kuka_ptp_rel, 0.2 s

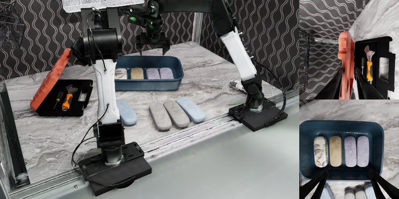R joints 41 124 119 -76 22 65, 384 -55 164, 35 -18 -92, -44 -90 1, 94. L joints -18 93 64 -16 -38 38, 436 278 185, 71 42 -56, -28 -56 -78, 33. Camera -608 517 667, 73 -41 -55, -48 -87 1

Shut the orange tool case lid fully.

R: GRIP(94.4)
L: PTP_REL {A1 -3.62, A2 1.66, A3 -4.03, A4 4.63, A5 -2.65, A6 -2.07}
L: GRIP(32.7)
